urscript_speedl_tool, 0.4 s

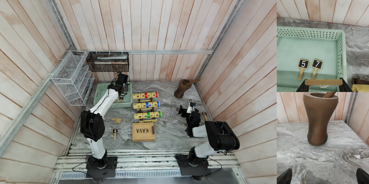R 398 795 492, 16 23 96, 99 -1 -16, 93. L -134 676 607, -10 69 72, 99 0 15, 43. Camera 904, 0 77 63, 100 0 0

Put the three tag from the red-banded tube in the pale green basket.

speedl(in_tool([0.000, 0.000, 0.000, 0.00, 0.00, 0.00]), a=5) # right
rq_move(0) # right
speedl(in_tool([-0.004, -0.132, 0.066, 0.00, -0.37, 0.01]), a=5) # left
rq_move(169) # left
